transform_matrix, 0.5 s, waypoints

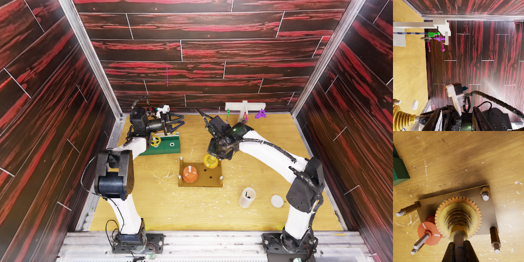R 319 -18 177, 28 19 -94, -27 -93 -27, 11. L 443 134 269, 27 -96 0, 1 0 100, 30. Camera -124 62 885, 63 0 -77, 0 -100 -1
right matrix: 0.922 -0.267 0.282 0.319 -0.326 -0.926 0.190 -0.018 0.210 -0.267 -0.940 0.177; gripper: 0.011
left matrix: 0.964 0.006 0.267 0.443 0.267 0.002 -0.964 0.134 -0.006 1.000 0.000 0.269; gripper: 0.030

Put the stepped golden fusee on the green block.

right matrix: 0.941 -0.142 0.308 0.363 -0.314 -0.708 0.632 -0.005 0.129 -0.692 -0.711 0.240; gripper: 0.000
left matrix: 0.964 0.006 0.264 0.442 0.264 0.002 -0.964 0.133 -0.006 1.000 0.000 0.269
